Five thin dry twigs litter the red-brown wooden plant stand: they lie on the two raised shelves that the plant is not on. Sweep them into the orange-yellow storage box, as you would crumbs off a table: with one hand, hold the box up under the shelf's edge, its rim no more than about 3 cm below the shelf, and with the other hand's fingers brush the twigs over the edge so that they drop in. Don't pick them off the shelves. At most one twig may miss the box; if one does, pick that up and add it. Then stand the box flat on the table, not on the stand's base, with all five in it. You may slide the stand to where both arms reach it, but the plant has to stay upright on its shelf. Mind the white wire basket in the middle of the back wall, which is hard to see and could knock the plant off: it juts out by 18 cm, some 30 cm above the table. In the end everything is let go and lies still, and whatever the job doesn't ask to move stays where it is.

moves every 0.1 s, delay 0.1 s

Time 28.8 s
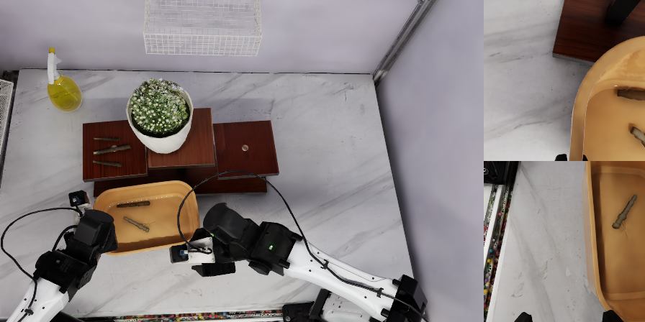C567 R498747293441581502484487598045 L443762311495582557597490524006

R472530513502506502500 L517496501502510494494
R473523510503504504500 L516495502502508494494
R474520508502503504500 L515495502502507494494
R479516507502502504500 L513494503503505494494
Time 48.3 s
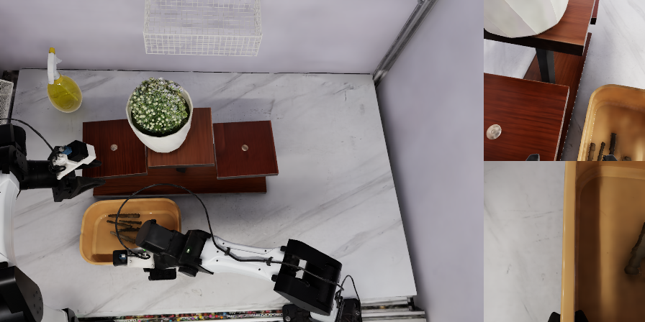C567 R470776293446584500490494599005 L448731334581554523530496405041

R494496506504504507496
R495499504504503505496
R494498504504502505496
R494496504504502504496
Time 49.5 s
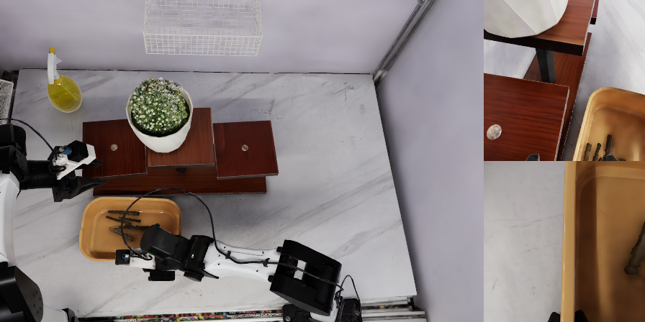C567 R468779294440580505495490599005 L448731334581554523530496405041

R500505499
R500504499
R500504499
R500504499
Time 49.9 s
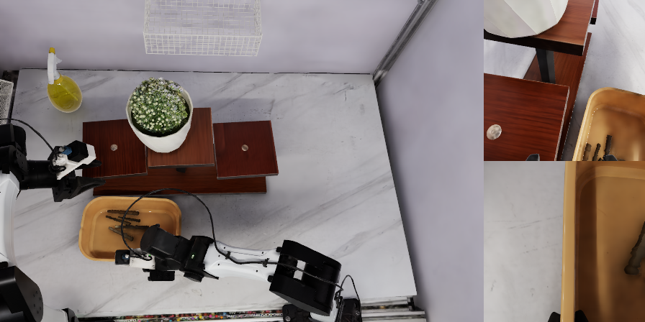C567 R468779294440580505495490599005 L448731334581554523530496405041

R501503499
R501503499
R501502499
R501502499
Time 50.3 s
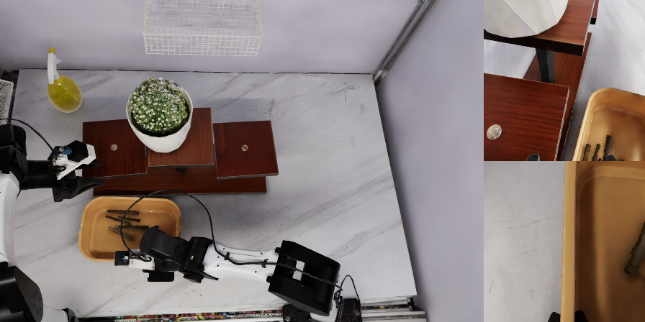C567 R468780294440580506495489599005 L448731334581554523530496405041

R501502499
R501502499
R501502499
R501502499
R501502499
R501502499
R501502499
R501502499499500499525
R501502499499500499525
R502501499499500499518
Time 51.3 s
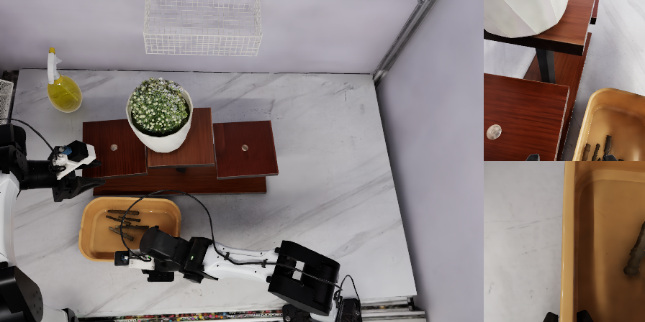C567 R468780294440580506495489599028 L448731334581554523530496405041

R502500499
hold
hold
R516481498500500499514
R531462496500500499514
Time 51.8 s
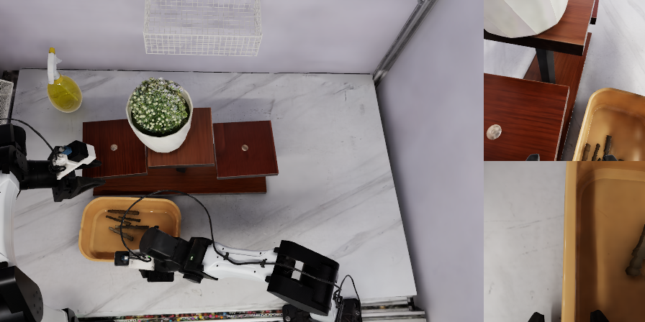C567 R468780294441580506495489599035 L448731334581554523530496405041

R544444494500500500520
R547430494501500502513
R534451498501500501507
R524480499
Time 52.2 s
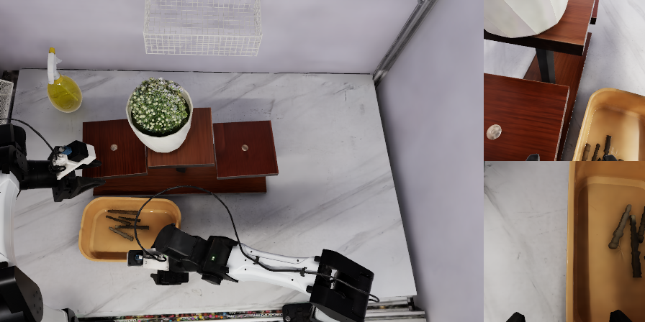C567 R479760292437577507496488599054 L448731334581554523530496405041

R515505499499499494500
R512509500499499495500
R508506502500500497500
R507504502
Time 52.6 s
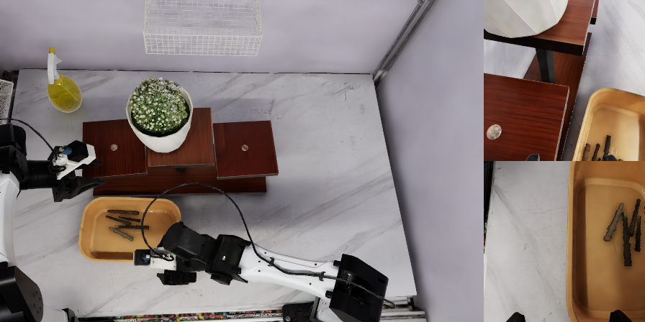C567 R481761292439579505495489599054 L448731334581554523530496405041

R505502502
R503500502
R501499502
R500498501
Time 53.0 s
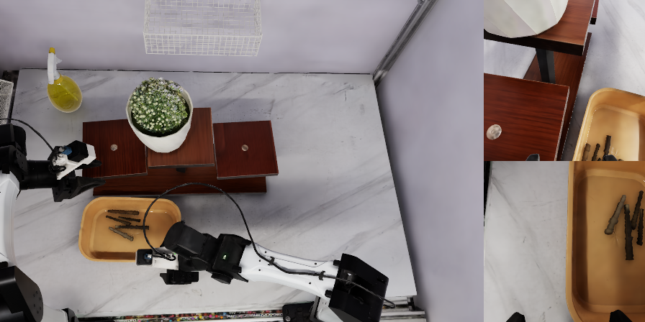C567 R483762292441580505495490599054 L448731334581554523530496405041

R500498501
R500498500
R500498500
R500498500
R499497501
R499497501
R499497501
R499497501
R499497501
R499497501
R499497501
R499498500
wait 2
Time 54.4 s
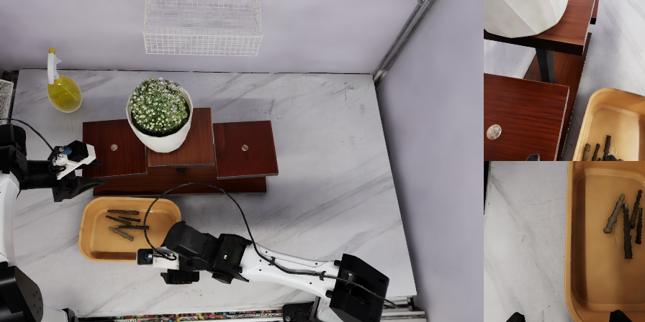C567 R483762292441580506495489599054 L448731334581554523530496405041

hold
hold
hold
hold
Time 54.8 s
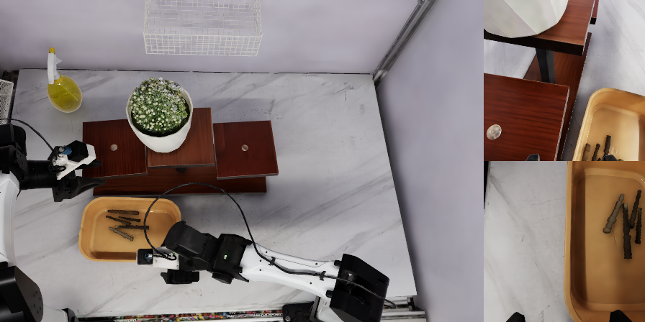C567 R483762292441580506495489599054 L448731334581554523530496405041

done
